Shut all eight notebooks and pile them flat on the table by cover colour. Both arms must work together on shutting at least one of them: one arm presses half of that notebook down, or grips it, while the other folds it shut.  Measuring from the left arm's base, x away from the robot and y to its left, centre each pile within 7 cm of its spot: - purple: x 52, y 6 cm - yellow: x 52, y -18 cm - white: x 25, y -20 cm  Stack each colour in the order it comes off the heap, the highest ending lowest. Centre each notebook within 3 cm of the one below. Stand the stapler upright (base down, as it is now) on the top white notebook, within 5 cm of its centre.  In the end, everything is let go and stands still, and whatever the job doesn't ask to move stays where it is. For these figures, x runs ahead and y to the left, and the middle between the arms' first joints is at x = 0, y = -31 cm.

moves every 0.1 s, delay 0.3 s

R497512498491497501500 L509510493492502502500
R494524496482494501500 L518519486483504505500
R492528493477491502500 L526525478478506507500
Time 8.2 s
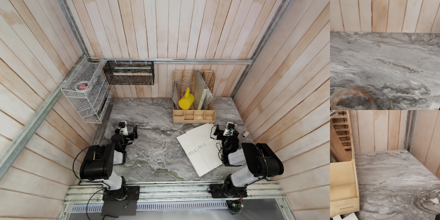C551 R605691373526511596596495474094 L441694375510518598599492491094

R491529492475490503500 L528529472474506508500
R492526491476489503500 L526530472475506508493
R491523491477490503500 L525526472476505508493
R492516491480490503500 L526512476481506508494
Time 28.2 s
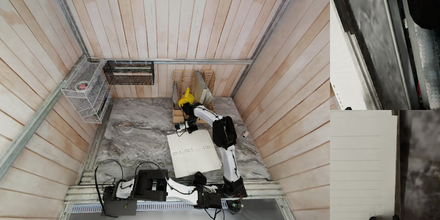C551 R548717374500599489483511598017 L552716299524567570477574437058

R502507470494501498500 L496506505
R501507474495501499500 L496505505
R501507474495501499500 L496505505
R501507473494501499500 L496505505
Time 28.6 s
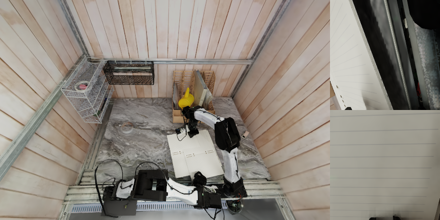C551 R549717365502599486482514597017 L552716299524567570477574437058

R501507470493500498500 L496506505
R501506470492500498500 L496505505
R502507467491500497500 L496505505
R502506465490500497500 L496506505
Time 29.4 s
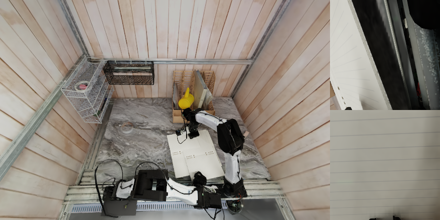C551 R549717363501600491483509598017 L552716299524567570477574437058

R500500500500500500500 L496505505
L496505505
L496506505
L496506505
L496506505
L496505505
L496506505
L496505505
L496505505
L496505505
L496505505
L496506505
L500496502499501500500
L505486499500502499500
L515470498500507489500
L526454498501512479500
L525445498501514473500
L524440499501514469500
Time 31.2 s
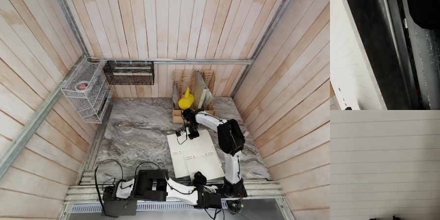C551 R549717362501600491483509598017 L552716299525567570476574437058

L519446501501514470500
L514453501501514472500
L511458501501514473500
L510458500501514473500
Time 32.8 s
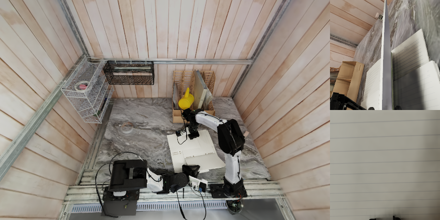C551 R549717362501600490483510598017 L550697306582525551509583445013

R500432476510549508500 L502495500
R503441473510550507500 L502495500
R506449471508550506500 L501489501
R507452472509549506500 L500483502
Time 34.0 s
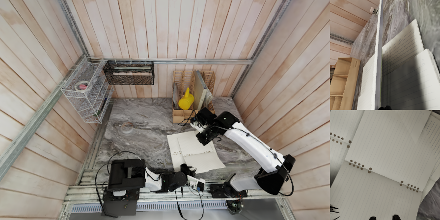C551 R553668333492598518584497554017 L548699307581529551505583445002

R489460497515507509500 L504483499500502495499
R496475505511506506500 L504486499500502495499
R503488511508507503500 L504492498500502497499
R503490513508506503500 L503496498
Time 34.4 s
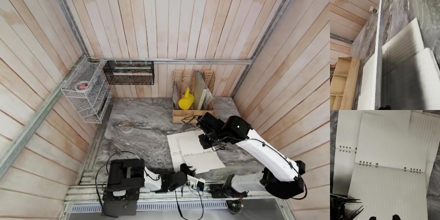C551 R550654325491594532594497535017 L548698307581529551505583445002

R501490513508505503500 L503496499
R501490513508505503500 L503496499
R500490512507504503500 L502496500
R498491510506503504500 L502496500
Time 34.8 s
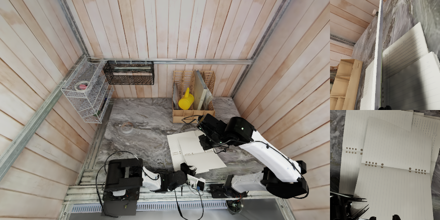C551 R550652324490594534594498533017 L548696307582527550506583445002

R497493506504501503500 L501497500
R498496503502500502500 L501498500
R498498501
hold
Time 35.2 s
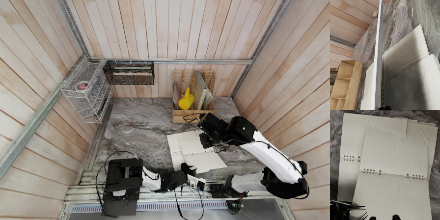C551 R550650326491592539596497529017 L549695307583526550507583445002

hold
hold
hold
L491490504503495507499
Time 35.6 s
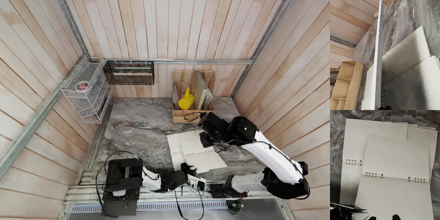C551 R550649327489591541596498529017 L549695307583526550507583445002

L481480508506490513499
L463469519507480514499
L447468528508473515499
L434480534506468512499
L426489538504465509499
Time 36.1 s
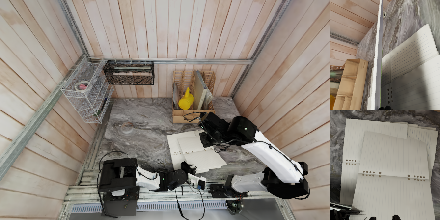C551 R550649327489591541596498529017 L547688308580526554508584447002

L418501540502464507499
L412511540501464507499
L410516542500465507499
L412516540499467507499
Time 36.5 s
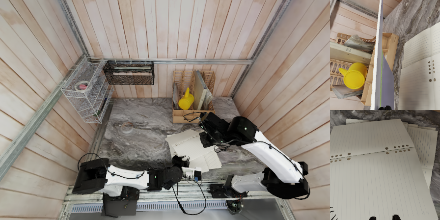C551 R550649327489591541596498529017 L532672316564522574521587456002

L424511541499470504499
L434508543499471502499
L442507551500471500499
L447506557500470500499
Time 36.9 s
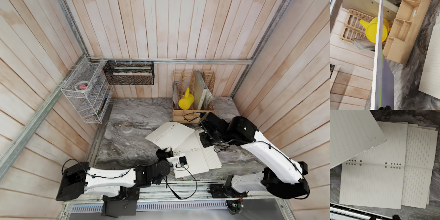C551 R550649327489591541596498529017 L508670329538520590537586465002

L453508566500468501499
L462509572499467502499
L465510574498466503499
L464512572497464504499
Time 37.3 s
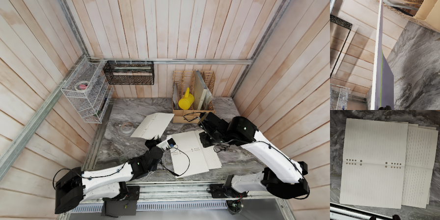C551 R550649327489591540596498529017 L489669347507519598548585480002

L462513568496464505499
L461516565494463506499
L464519561494466505499
L467523558495469504499
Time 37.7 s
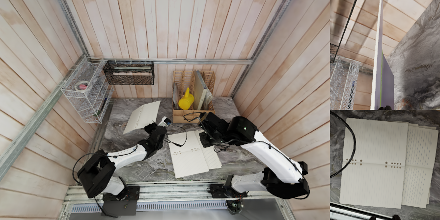C551 R550649327489591540596498529017 L479671373472521594551586496002

L477532547497476498499
L486540539500482492499
L495542525504489483499
L502540516508494476499
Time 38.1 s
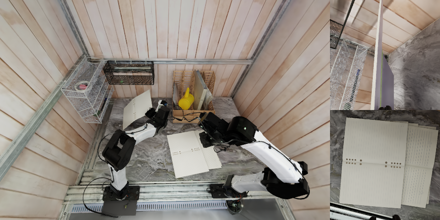C551 R550649327489591540596498529017 L471672399445522581552584513002

L503539508509498471499
L504540506509500468499
L499541501507502468499
L493542495504502470499
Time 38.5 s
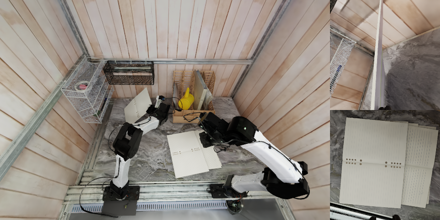C551 R550649327489591540596498529017 L471679409443527578566571525002

L485527489503503470499
L479503487506502469499
L477483487511501467499
L477477489513501466499
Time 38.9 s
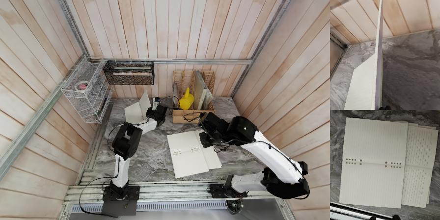C551 R550649327489591540596498529017 L471690410454537581585545527002

L478486489512502466499
L479496488510503466499
L480501487510504466499
L480500487511505466499
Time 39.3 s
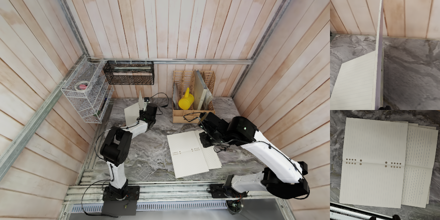C551 R550649327489591540596498529017 L462684407468540586595513530002

L481499488512505466499
L481498489513505466499
L481497489515506466499
L482497489516507466499
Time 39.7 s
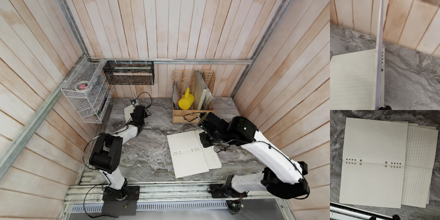C551 R550649327489591540596498529017 L453682403482538591593478528002

L481501488516506467499
L480504487516505469499
L477520485510500470514
L474538484503496470506
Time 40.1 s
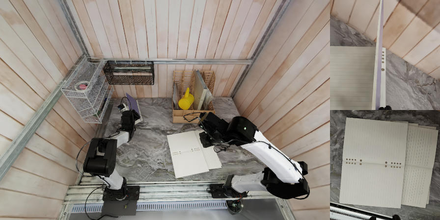C551 R550649327489591540596498529017 L443683399494529595581446522002

L480552483493491469526
L487561481485488468521
L493551484486490468518
L492546486487491469505
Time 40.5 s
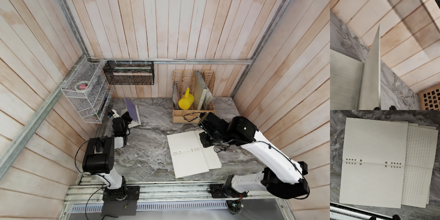C551 R550649327489591540596498529017 L433685396496519598562423517014

L491547487487492469506
L489547487488492469500
L489549487488493469500
L490550486489494470500
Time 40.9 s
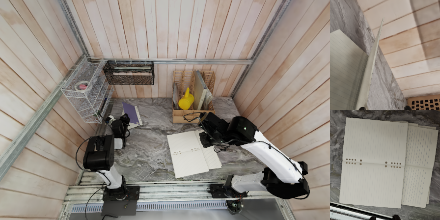C551 R550649327489591540596498529017 L430691394494523597536410524036

L490550484489496475500
L491549483488498479500
L489542478488502488500
L486536473489505495500
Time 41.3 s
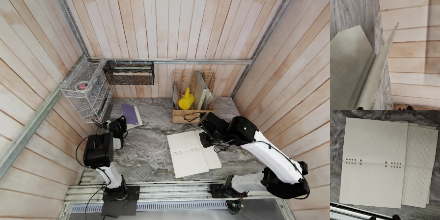C551 R550649327489591540596498529017 L425698393493528596509404528038

L476531468490500498500
L468527466491496499500
L480522474492496499500
L493516483493499500500
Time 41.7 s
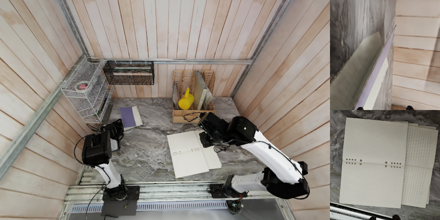C551 R550649327489591540596498529017 L418703389495532595498405532038

L505514489494502500500
L508517490494502499500
L507519490493502498500
L507519490493502498500
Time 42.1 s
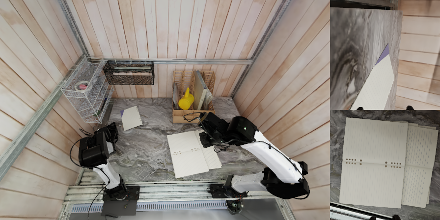C551 R550649327489591540596498529017 L409705384489534594496406533038

L506518491493502498500
L505515493494501498500
L503510495496500499500
L502506497
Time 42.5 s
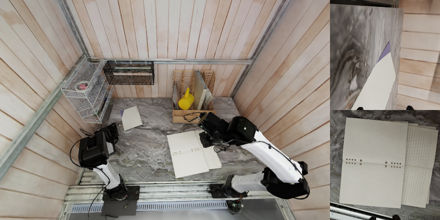C551 R550649327489591540596498529017 L410706383490535593497406535038

L501503499
hold
hold
hold
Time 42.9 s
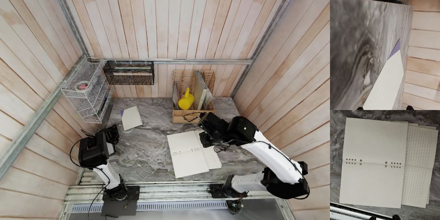C551 R550649327489591540596498529017 L411709381492539592496408539038

R482514514500478499500 L517501484494518512512
R464528527499456497500 L536502467488537524512
R456543538498443494500 L548501450485550532513
R452549540497437492500 L550501442485554534508
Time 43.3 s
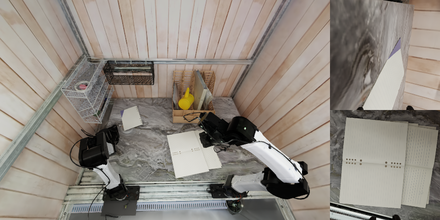C551 R549649327489591540595498531017 L412709381493540591498408540041

R458550538496441492500 L551505442484550534505
R466550534495446492500 L551509444483545533500
R474550531493451491500 L552507448485541533500
R477548530491453491500 L552503453486540533500
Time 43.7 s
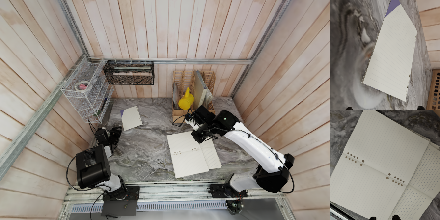C551 R541663338483595526572494569017 L423704370515550585543419540057

R479545530489455491500 L547497459488537534500
R482545527487455490500 L540492464489535536500
R486545523485457489500 L537489467490534537500
R489545519483459488500 L535488469491532537500
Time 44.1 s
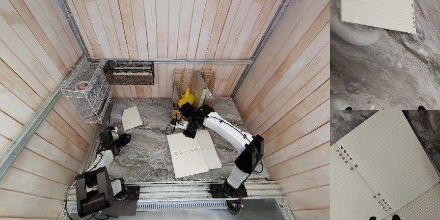C551 R534681350488599508533496594017 L440703356529566569580444520058

R486545523487466491500 L535486472492531537500
R483545528491472494500 L535483476494530537500
R491544521494484495500 L538478485501528536500
R500543514495495496500 L541477493507525535500
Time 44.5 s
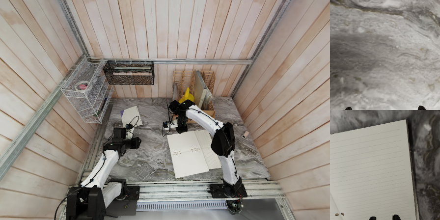C551 R525696363497600495494505600017 L458698347529580553596475484058

R508529501495500496500 L546484490516523532500
R507516500496501498500 L551488488524522529500
R505509497497500498500 L553498475527524528500
R504508496497500498500 L555504470528525527500
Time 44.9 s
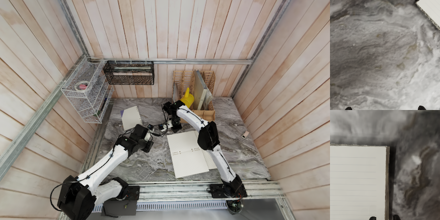C551 R520709372502600491478509597017 L478691341521586546585507448058

R504508495496500498500 L554511463527528528500
R504508495496500498500 L553516460526529529500
R504508495496500498500 L553516459526531530500
R504506495497500498500 L558513458526532529500
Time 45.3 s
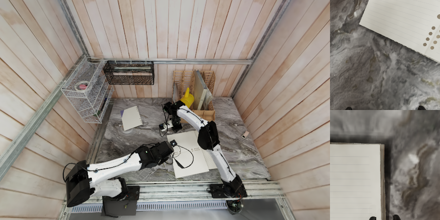C551 R521711373501600492479508597017 L500692327519580557553541425058

R503503496 L563510459524530522500
R503501496 L566512458521528516500
R502500497 L551520470514518508500
R502500497 L539527481508510502500
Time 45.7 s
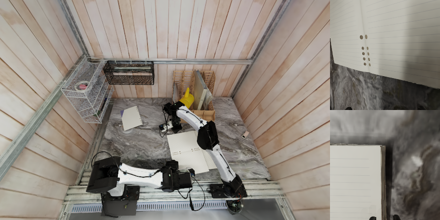C551 R521713372503599490479510597017 L518702308519573566502566425058

R501499498 L515527499504502502500
L501525510503498503500
R500498500 L498514511503497502500
R499498500 L496509510502497502500
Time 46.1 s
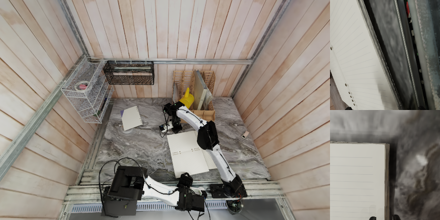C551 R522713372504599489479512597017 L533712296526569568476573435058

R499498501 L496506508502497502500
R499498501 L495505507502497502500
R499498501 L495506507502497502500
R499498501 L495506507502497502500
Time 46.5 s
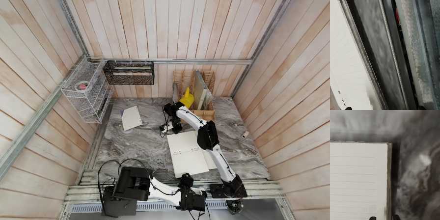C551 R522713371504599488479512597017 L534715297526568568476573436058

R499498501 L495505507502497502500
R499498501 L496504504
R499498501 L497502501
R499498501 L498501500
R499498501 L498501499
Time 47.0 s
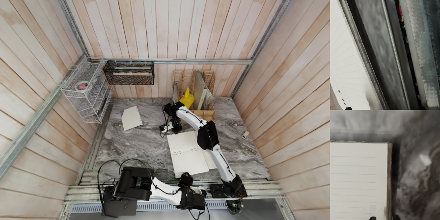C551 R522713371504599488479512597017 L534716298525568570476574437058

R499498501
R499498501
R499498501
hold
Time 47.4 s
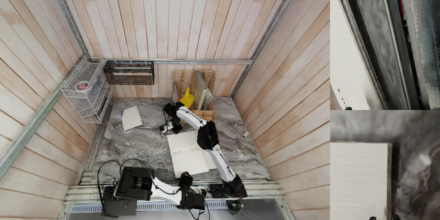C551 R522713371504599488479512597017 L533716299524567570478574437058

hold
hold
hold
R511508503
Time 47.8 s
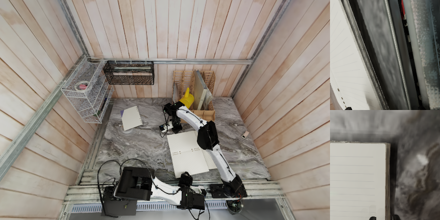C551 R522713372503599489479512597017 L533716299524567570478574437058

R522517506500499500500
R520521506
R509513509503499503500
R500506509505498502500
R499507508505498500500
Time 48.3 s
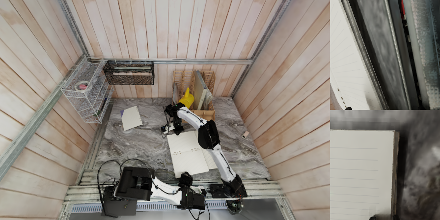C551 R526717371505599485480516597017 L533716299524567570478574437058

R499508503504498500500
R500508498504499500500
R501508494504499500500
R502508491503499499500
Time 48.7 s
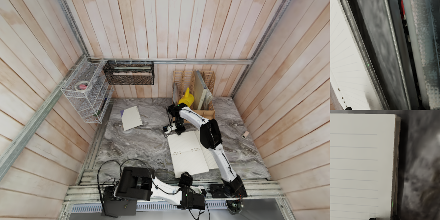C551 R528718371503599485479516597017 L533716299524567570478574437058

R504509488
R504509484499499497500
R504509481496499496500
R505510478494499495500
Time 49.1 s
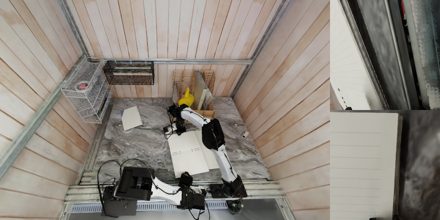C551 R528717371500599489479511597017 L533716299524567570478574437058

R505510471493499495500
R506510466492499495500
R506510464491500494500
R505509471492500495500
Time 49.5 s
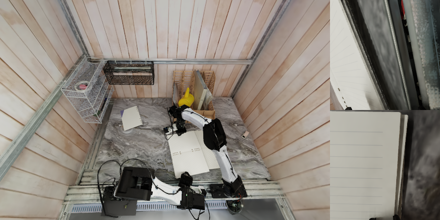C551 R528717370500599490478510597017 L533716299524567570478574437058

R504509473493500496500
R505509472493500496500
R505508471493500496500
R505508470493500496500
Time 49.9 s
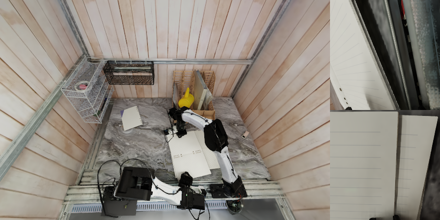C551 R529717366501599488478512597017 L533716299524567570478574437058

R505508468492500495500
R506508466491499495500
R505509466491499494500
R506509466490499494500
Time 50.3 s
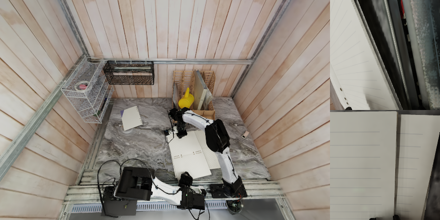C551 R529717365500600490479510597017 L533716299524567570477574437058

R505509467489499494500
R505509467489499495500
R505510468489499495500
R506510468489499495500
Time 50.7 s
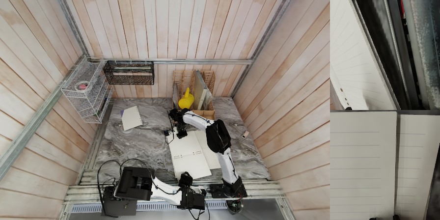C551 R529717364500600492479508598017 L533716299524567570477574437058

R500500500500500500500
hold
hold
R499501498
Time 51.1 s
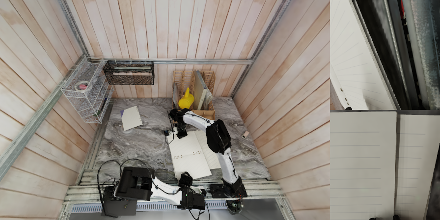C551 R529717364500600492479508598017 L533716299524567570477574437058

R499501498
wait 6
L502490500500502498500
L505479499501503496500
L514463499502507486500
L524447499503511474500
L526438502504511466500
L529434503504511461500
L526437504504510461500
L522440506503509462500
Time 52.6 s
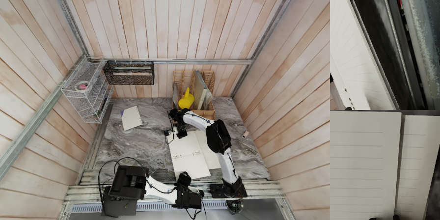C551 R529717364500600492479508598017 L531713298531567568474575439058

L520445507502507463490
L518448508502506464490
L518450508502506464485
L518448506501507463490
